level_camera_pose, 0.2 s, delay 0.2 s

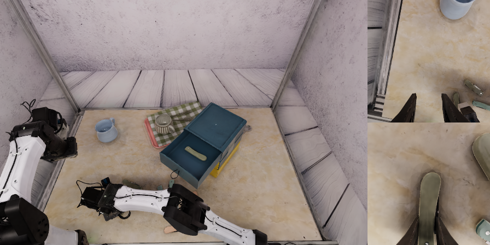R -275 875 306, -17 95 28, 86 0 52, 24. L -442 680 438, -8 94 32, 97 0 25, 32. Camera 890, -1 75 66, 100 1 0
R431719326483595528586500552024 L390670359492594532597500525032

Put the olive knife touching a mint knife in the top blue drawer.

R447694327490598519576496565018 L390670359492595532597500525032
